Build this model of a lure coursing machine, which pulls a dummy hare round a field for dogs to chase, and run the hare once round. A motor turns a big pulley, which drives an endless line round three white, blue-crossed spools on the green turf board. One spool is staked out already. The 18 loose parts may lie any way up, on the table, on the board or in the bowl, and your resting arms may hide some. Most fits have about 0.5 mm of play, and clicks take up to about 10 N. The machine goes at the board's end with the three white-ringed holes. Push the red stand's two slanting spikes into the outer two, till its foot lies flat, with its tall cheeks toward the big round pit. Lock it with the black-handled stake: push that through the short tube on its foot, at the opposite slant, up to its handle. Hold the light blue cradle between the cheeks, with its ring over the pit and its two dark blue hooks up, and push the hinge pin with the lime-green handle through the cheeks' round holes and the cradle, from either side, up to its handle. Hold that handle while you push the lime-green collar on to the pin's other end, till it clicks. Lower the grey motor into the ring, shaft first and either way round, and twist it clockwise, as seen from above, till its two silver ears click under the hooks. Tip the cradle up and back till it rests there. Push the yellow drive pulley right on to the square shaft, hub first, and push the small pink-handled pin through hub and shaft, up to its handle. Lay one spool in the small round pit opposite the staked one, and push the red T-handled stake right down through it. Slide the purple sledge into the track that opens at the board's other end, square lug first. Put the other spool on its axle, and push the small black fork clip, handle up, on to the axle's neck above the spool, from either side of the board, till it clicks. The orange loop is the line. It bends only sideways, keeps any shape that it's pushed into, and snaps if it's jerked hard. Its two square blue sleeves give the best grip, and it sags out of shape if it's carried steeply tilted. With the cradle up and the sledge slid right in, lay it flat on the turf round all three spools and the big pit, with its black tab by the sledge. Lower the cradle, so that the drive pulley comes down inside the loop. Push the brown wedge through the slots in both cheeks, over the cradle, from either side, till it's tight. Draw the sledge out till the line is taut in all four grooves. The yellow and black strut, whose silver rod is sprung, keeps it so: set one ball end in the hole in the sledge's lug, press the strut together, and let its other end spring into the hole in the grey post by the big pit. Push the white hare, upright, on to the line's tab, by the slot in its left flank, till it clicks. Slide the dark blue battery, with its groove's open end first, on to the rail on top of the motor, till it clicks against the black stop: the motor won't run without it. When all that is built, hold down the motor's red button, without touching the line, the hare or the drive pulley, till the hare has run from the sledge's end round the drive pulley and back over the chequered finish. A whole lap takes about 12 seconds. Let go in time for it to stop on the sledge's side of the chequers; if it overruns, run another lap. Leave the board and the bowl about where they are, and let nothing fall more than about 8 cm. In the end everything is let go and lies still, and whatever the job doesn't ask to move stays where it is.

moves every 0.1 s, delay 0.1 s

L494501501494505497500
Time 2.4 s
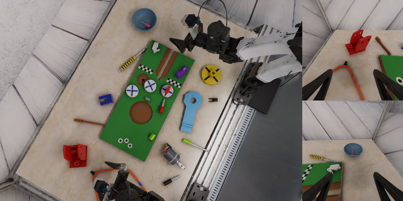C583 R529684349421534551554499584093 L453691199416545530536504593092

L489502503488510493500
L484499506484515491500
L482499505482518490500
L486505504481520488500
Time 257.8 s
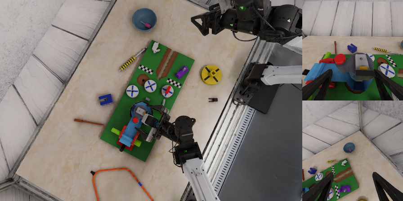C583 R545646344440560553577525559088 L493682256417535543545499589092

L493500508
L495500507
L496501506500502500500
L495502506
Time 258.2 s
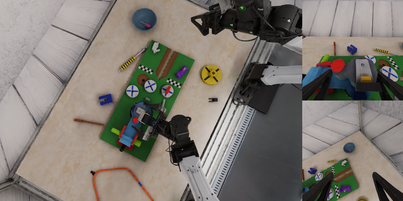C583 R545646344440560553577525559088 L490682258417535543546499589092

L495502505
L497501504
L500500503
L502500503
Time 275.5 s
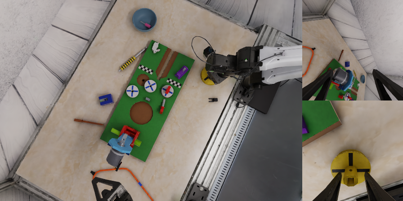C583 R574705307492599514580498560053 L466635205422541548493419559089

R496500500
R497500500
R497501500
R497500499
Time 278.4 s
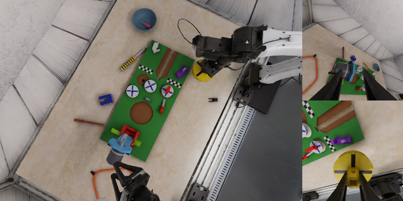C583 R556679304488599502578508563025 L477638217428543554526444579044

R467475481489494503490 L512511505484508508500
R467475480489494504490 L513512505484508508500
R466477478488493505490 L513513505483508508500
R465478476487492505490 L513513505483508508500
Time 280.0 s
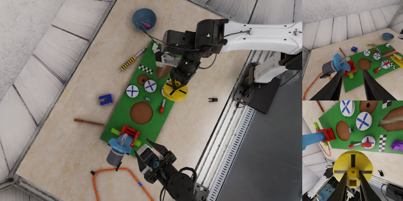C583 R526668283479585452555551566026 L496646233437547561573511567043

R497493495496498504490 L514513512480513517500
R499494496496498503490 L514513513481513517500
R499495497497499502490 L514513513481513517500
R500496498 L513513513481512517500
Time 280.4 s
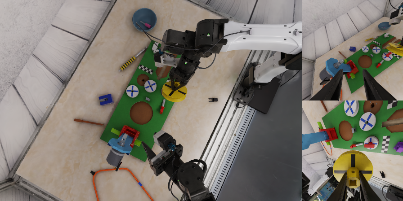C583 R525668283478583449553554565026 L502648238439548563579533551043

R500497498 L513513512482512517500
R501497499 L513512513482513518500
R501498500 L513511513483513518500
R501498500 L514511513483513518500
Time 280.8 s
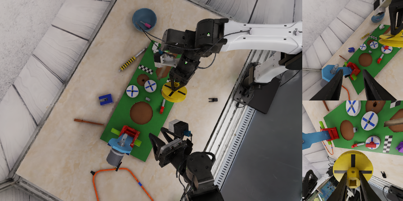C583 R525667282478582448553555565026 L507651243442549564579552532043

R501498500 L514512513483513518500
L514511513483513519500
L514511513484513519500
L514510514484514519500
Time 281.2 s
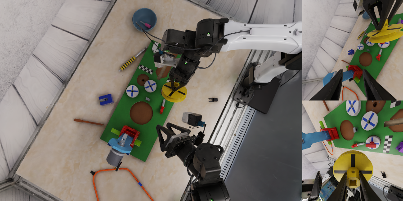C583 R525667282477582448553555565026 L513654248444550566573568510043

L514510514484514519500
L513509514485513519500
L514508515485514519500
L514506515486514520500
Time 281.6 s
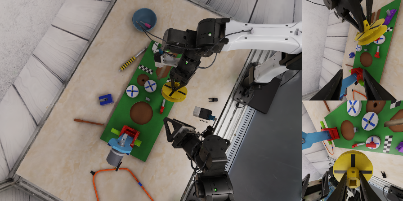C583 R525666282477582448552556565026 L519657253446551567560579488043

L514505516487514520500
L515503517488514520500
L515502517488514520500
L515501518488514520500
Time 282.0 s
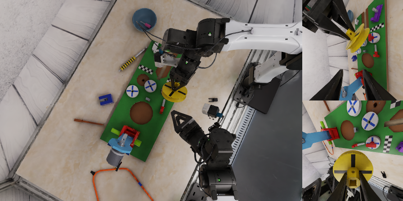C583 R525666282477582448552556565026 L524661258448551569541585468043

L515499518489514520500
L515499518489514520500
L509498513493509515500
L508499512493508514500
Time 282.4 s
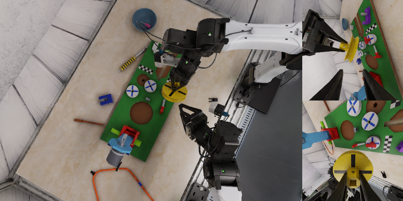C583 R525666282477582448552556565026 L530663262451550571519586452043

L507498511494507513500
L509499512494508513500
L506498509496506510500
L505499507497504508500
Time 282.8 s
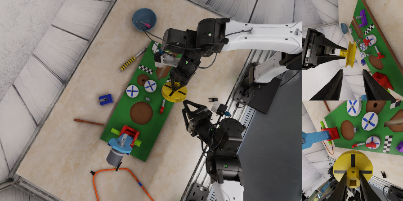C583 R525666282477582448552556565026 L533663265451550572505584446043

L504498507497503507500
L506500508497504506500
L506500508497504506500
L507501508497504506500
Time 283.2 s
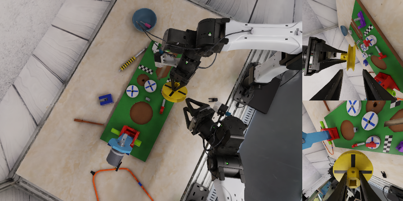C583 R525667282477582448552556565026 L534664267452549573497582443043

L505500507498503505500
L503499505499501504500
L501498503
L500497503
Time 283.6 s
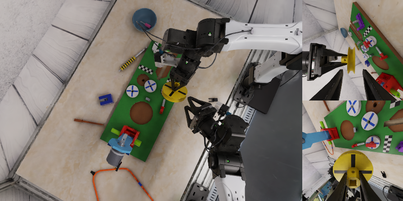C583 R525667282477582448553555565026 L536665268453549573492580441043

L500498503
L500498502
L500499502
hold
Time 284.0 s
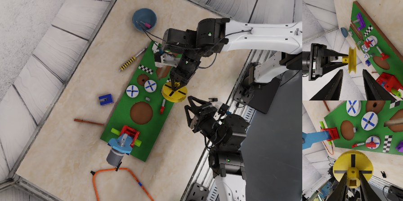C583 R525667282477582448553555565026 L536664269452548573491580441043

hold
hold
hold
hold
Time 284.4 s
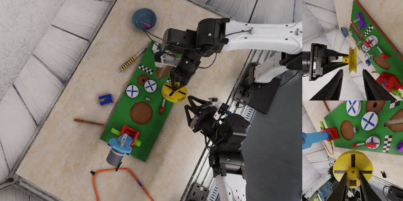C583 R525667282477582448553555565026 L536664269451548573491580441043

L502500500499500499505
L504499499499500498505
L503500499
L502502497
L500505497
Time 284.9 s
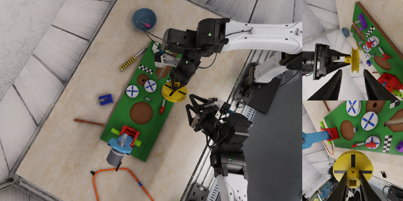C583 R525667282477582448553555565026 L537663270452548574491581442048

L500504497
L500504497
L500504497
L500503498
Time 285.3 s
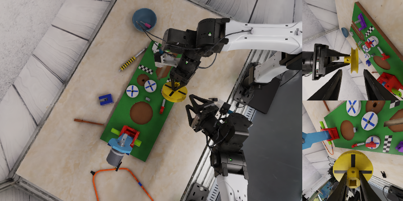C583 R525667282477582448553555565026 L537663269452548573491580441048

L500502498
hold
hold
hold
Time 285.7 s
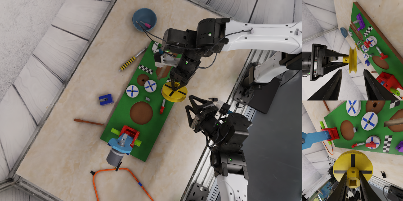C583 R525667282477582448553555565026 L537664269452549572492580440048

L498502505
L496504510
L493506514
L492507517
L491503513
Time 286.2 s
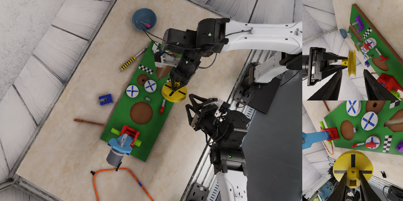C583 R525667282477582448553555565026 L537666271452551572492579439048

L491501512503501501500
L492499512503501501500
L492500512503501501500
L493502510
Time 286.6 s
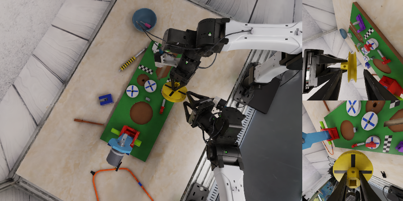C583 R525667282477582448553555565026 L535668273453550572493579440048

L493501509
L492500509
L491501510501500502500
L492501509
